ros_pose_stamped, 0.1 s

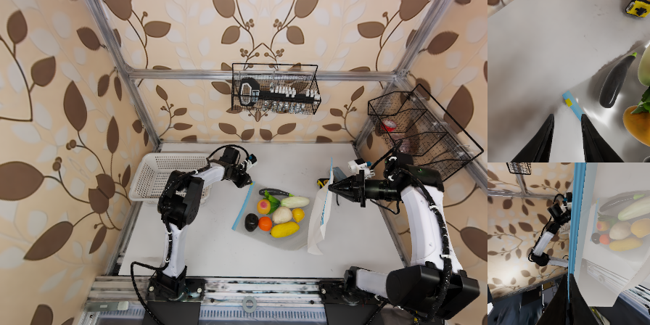R 238 -210 323, 30 86 -41, -15 -38 -91, 3. L 447 55 63, 30 -53 -79, -81 -58 9, 37. Camera -123 62 889, 63 1 -78, 1 -100 0
right_pose: {position: {x: 0.2384, y: -0.2100, z: 0.3235}, orientation: {x: -0.826, y: 0.148, z: -0.087, w: 0.536}}
right_gripper: {position: 0.0027}
left_pose: {position: {x: 0.4465, y: 0.0552, z: 0.0626}, orientation: {x: 0.847, y: -0.421, z: 0.267, w: 0.183}}
left_gripper: {position: 0.0373}

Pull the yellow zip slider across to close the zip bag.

right_pose: {position: {x: 0.2387, y: -0.2101, z: 0.3235}, orientation: {x: -0.826, y: 0.148, z: -0.087, w: 0.536}}
right_gripper: {position: 0.0000}
left_pose: {position: {x: 0.4573, y: 0.0489, z: 0.0591}, orientation: {x: 0.833, y: -0.413, z: 0.303, w: 0.209}}
left_gripper: {position: 0.0374}
